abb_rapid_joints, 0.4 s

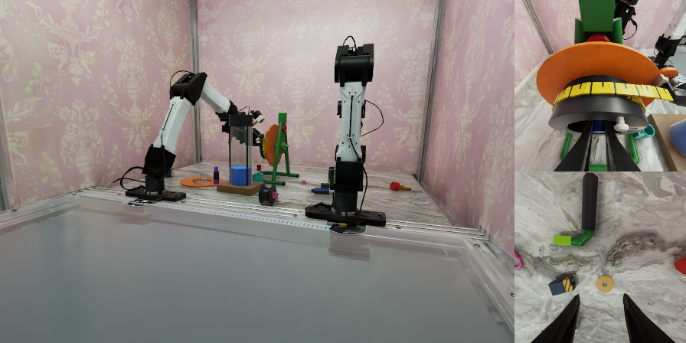R joints 2 89 57 -40 0 2, 330 -295 72, 29 0 -96, 1 -100 0, 56. L joints -12 120 92 -42 68 69, 397 56 153, -8 -93 -36, -100 8 -1, 16. Camera -796 -343 273, 92 33 -19, 34 -94 0
T_ROB_R: MoveAbsJ [1.6,89.1,57.1,-39.6,-0.1,1.8], vmax, fine, tool0;
T_ROB_R: g_MoveTo 56.1;
T_ROB_L: MoveAbsJ [-12.3,119.7,91.9,-41.9,67.9,69.4], vmax, fine, tool0;
T_ROB_L: g_MoveTo 15.9;

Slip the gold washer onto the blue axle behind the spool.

T_ROB_R: MoveAbsJ [0.3,90.3,55.6,-42.1,-0.4,1.4], vmax, fine, tool0;
T_ROB_R: g_MoveTo 56.4;
T_ROB_L: MoveAbsJ [-12.2,119.6,91.9,-41.0,67.9,69.4], vmax, fine, tool0;
T_ROB_L: g_MoveTo 0.0;
